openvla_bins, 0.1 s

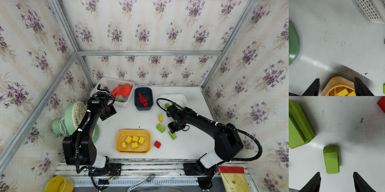R 220 248 862, 1 60 80, 91 -34 24, 50. L -242 135 829, -1 42 91, 84 -49 23, 52. Camera 889, 1 -64 -77

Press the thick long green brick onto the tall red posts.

128 128 128 128 127 128 141 128 128 128 128 128 128 146
